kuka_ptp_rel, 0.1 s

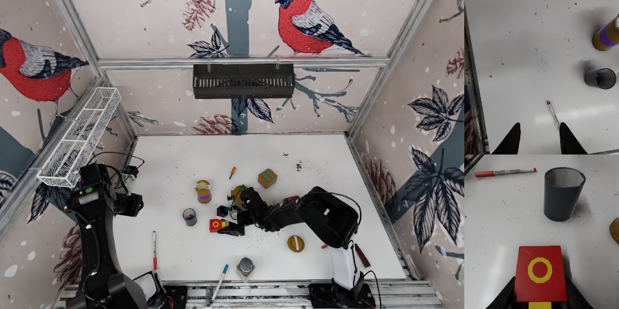R joints 47 118 52 24 -35 -27, 241 96 14, -1 84 -54, 100 1 -1, 44. L joints 27 67 65 -66 15 33, 243 375 193, 42 -7 -91, -18 -98 -1, 40. Camera -119 49 883, 64 0 -77, -1 -100 -1

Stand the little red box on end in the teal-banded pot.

R: PTP_REL {A1 0.04, A2 -0.76, A3 0.08, A4 -1.21, A5 0.09, A6 0.57}
R: GRIP(35.1)
L: PTP_REL {A1 0.00, A2 0.00, A3 0.00, A4 -0.05, A5 0.00, A6 0.00}
L: GRIP(40.3)
